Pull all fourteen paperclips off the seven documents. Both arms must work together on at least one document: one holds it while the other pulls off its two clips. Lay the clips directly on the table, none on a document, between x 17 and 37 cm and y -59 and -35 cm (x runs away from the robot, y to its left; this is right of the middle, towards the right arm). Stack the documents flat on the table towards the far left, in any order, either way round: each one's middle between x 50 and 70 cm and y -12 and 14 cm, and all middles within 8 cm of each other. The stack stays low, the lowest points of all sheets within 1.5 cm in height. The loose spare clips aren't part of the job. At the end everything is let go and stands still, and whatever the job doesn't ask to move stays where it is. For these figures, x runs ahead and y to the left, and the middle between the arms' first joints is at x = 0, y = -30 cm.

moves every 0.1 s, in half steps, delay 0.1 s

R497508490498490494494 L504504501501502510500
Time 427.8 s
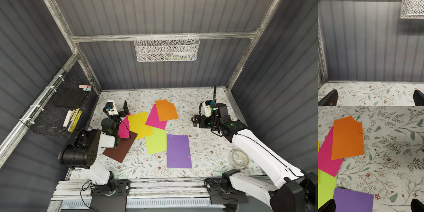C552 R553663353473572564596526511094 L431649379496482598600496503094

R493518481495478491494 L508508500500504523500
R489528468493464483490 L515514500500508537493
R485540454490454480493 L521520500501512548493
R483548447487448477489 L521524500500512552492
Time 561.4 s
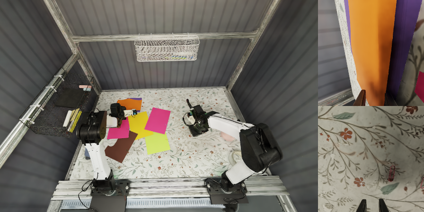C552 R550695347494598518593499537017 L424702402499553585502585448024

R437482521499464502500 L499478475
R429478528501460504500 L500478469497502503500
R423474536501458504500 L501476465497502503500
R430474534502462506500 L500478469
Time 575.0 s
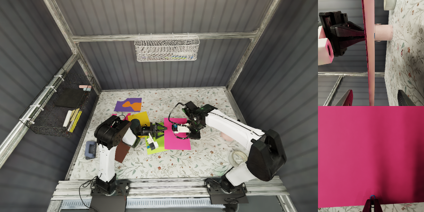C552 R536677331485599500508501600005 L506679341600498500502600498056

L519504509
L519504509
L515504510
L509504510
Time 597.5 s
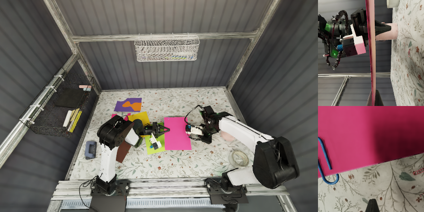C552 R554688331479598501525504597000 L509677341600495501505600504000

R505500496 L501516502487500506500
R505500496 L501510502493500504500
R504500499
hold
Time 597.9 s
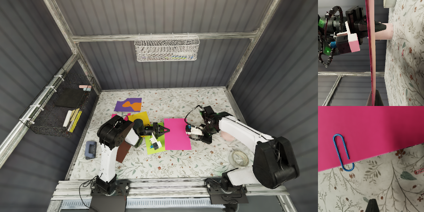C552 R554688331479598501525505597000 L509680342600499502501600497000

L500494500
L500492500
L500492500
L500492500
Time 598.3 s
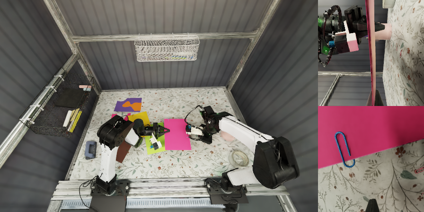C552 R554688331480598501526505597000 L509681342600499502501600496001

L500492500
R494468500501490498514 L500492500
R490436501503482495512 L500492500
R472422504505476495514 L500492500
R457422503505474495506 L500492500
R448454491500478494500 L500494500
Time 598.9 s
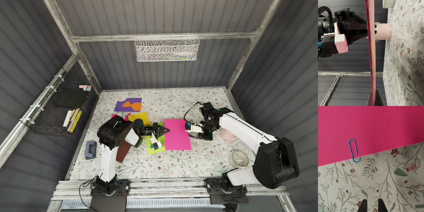C552 R552680332482598501519502598017 L509680342600499502501600497001

R451478488498484492500
R456496491496490495500
R468496498
R472492505501500498500
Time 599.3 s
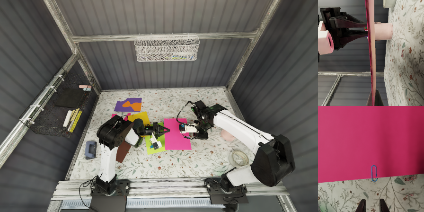C552 R545677330485599498508503600018 L509680342600499502501600497000

R471490508
R471492506502500499500
R472494505
R474494505502500501500
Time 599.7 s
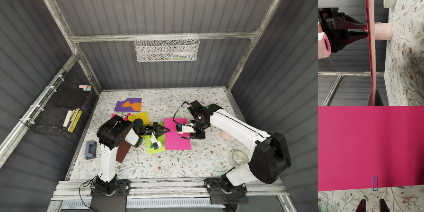C552 R542677330486599498507503600018 L509680342600499502501600498000

R472494505504498501500
R471492506
R475492509
R482492511
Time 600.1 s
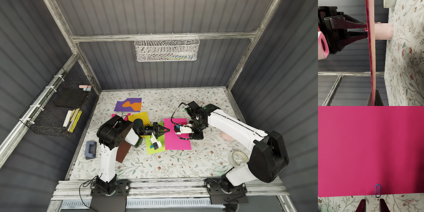C552 R539677330487599498505503600018 L509680342600499502501600498000

R486492510
R486492510
R486492510
R486492510
R488494509
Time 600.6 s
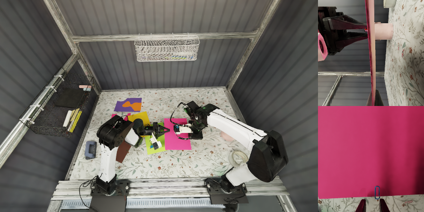C552 R539677330487599498505503600018 L509680342600499502501600498001

R491496507
R495498504
R499500502
hold
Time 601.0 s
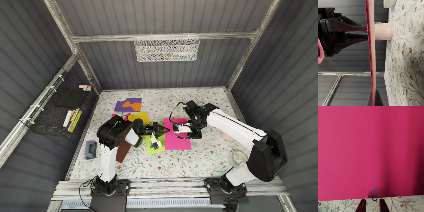C552 R537676331486599499506501600018 L509680342600499502501600498001

hold
hold
R499504504
R496508509
R496508509
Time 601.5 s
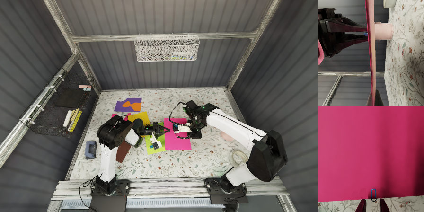C552 R537676331486599500506501600018 L509680342600499502501600498000

R498504509
R501504504
R501508504
R502514501
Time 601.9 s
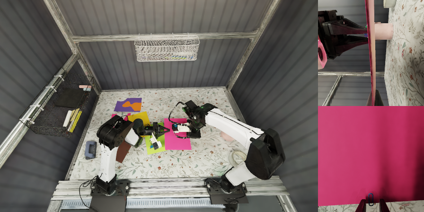C552 R537677332486599500506501600018 L509680342600499502501600498000

R504518499
R505524496
R509530493
R509532493
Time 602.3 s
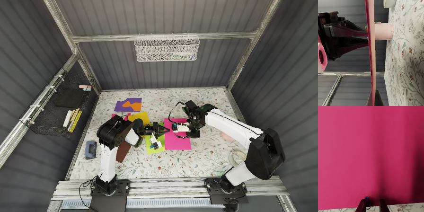C552 R536678333484599501506500600018 L509680342600499502501600498000

R508534492495500497500
R508530492495500497500 L500496500
R510534491495500495500 L502494499
R510538491495500495500 L502492499
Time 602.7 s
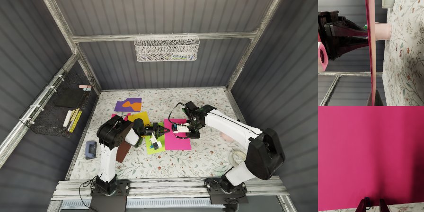C552 R536679333484599502506499600018 L509681342600500502500600496000

R510538491493500496500 L500492500
R510536491493500496500 L501492502
R509536489493500496500 L501490502
R509534489493500496500 L502488501
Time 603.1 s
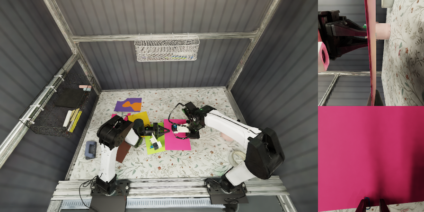C552 R536681333484599502506499600018 L509681342600500502500600495000

R509532489493500496500 L501488502
R509530489493500496500 L501486502505500496500
R509530489493500496500 L501486502
R509530489493500496500 L502486499
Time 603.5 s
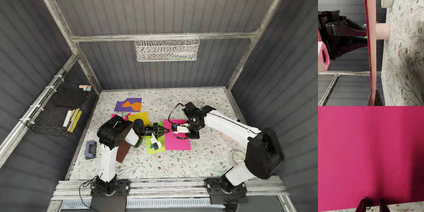C552 R536681333484599502506499600018 L509682342600500502500600495000

R509528489493500496500 L501488502
R509526489493500496500 L501488502
R509526489493500496500 L501488502
R511526489493500496500 L502488499
R511526487493500496500 L501488502
R511526487493500496500 L501488502
R509526487493500496500 L501488502
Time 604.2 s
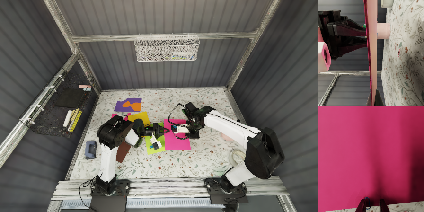C552 R536681334484599502506499600018 L509682342600500502500600495001

R511526487493500496500 L502488499
R511526487492500494500 L500488500
R511526487493500496500 L501488502
R510506485493500496500 L500488500
R512486484492500494500 L501488502
R511476480490500494500 L500488500
R511470478491500496500 L502492499
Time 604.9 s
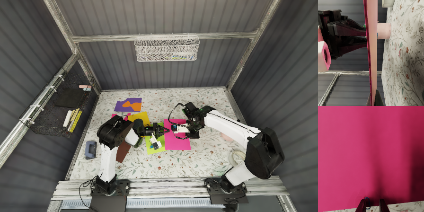C552 R536680334484599502506499600018 L509681342600499502501600496001

R509482479491500496500 L500500500
R509494479491500496500 L500508500
R509506479491500498500 L500512500495500504500
R509516479491500498500 L500514500493500504500
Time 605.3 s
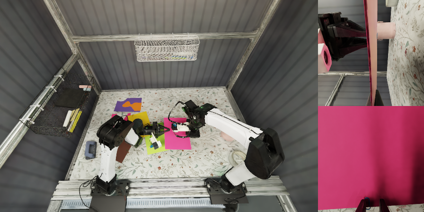C552 R536678334485599502506499600018 L509678342600497502503600500001

R509524479491500498500 L500514500495500504500
R509530479491500498500 L500514500493500504500
R509532479493500498500 L500512500495500504500
R509532481493500496500 L500510500
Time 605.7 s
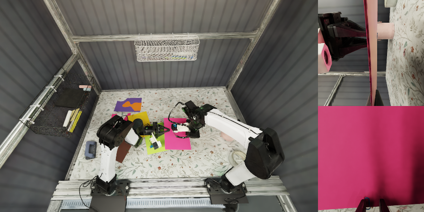C552 R536679334484599502506499600018 L509679342600498502502600499001

R509534481491500496500 L500506500
R509532481491500496500
R509532481491500496500
R509530481491500496500
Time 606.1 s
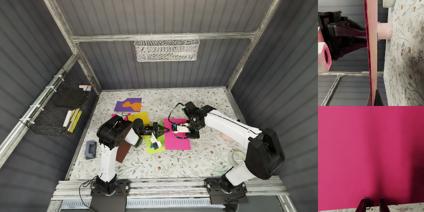C552 R536680334484599502506499600018 L509680342600499502501600497001

R509528479491500496500
R511526478490500494500
R511526478488500495500 L500496500
R511526478488500495500 L500494500
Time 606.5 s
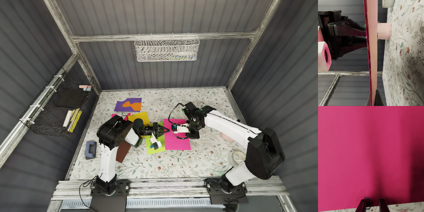C552 R536681334484599502506499600018 L509681342600500502500600496001

R511526478490500494500 L500494500
R509526481490500494500 L500494500
R509526481490500494500 L500494500
R511526478490500494500 L500494500
R511526478490500494500 L500494500
R511526478488500495500 L500494500
R511524478488500495500 L500494500
R509524479490500494500 L500492500
R509524481491500496500 L500492500
R509524481491500496500 L500492500
R509496481490500494500 L500492500
R511468478488500495500 L500492500
R508460483491500496500 L500492500
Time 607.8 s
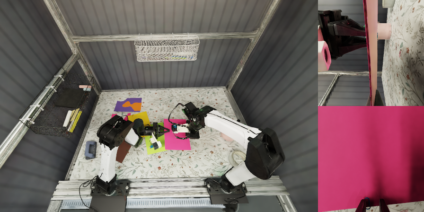C552 R536680334484599502506499600018 L509680342600499502501600496001

R506464486495500495500
R506482486495500497500 L500514500495498505500
R507490488 L498522501491498507500
R507500488 L498524501489498507500
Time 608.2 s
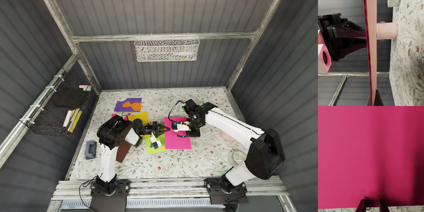C552 R536676334485599501506500600018 L509677342600495501505600502001

R507506488 L499524498489500507500
R507506488 L499524498488500508500
R507510488 L499524498488500508500
R507512488 L499524498488500508500
